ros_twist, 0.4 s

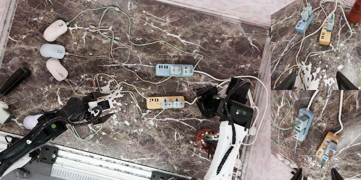R 377 -280 180, 15 40 -90, -76 -54 -37, 51. L 271 33 137, 41 -72 -56, -87 -49 0, 73. Camera 305 -52 1169, 4 0 -100, 24 -97 1

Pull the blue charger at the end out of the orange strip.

right_twist: {linear: {x: 0.010, y: -0.018, z: -0.040}, angular: {x: 0.22, y: 0.37, z: -0.22}}
right_gripper: {position: 0.050}
left_twist: {linear: {x: 0.027, y: -0.093, z: -0.059}, angular: {x: 0.02, y: 0.01, z: -0.19}}
left_gripper: {position: 0.072}
